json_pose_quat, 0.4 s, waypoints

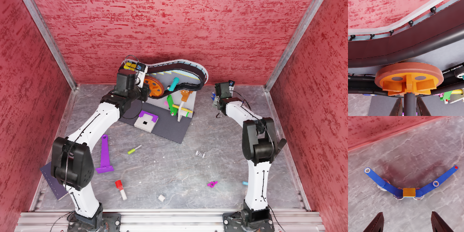R 561 -276 88, 64 -28 -72, -39 -92 1, 57. L 514 124 261, 80 -34 -49, -39 -92 0, 19. Camera -132 21 962, 57 -3 -82, -1 -100 3
{"right": {"position": [0.561, -0.276, 0.088], "rotation": [0.079, 0.909, -0.180, 0.367], "gripper": 0.057}, "left": {"position": [0.514, 0.124, 0.261], "rotation": [0.100, 0.847, -0.172, 0.493], "gripper": 0.019}}

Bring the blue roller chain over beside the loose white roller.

{"right": {"position": [0.566, -0.278, 0.097], "rotation": [0.077, 0.906, -0.183, 0.374]}, "left": {"position": [0.514, 0.123, 0.260], "rotation": [0.101, 0.845, -0.170, 0.496]}}
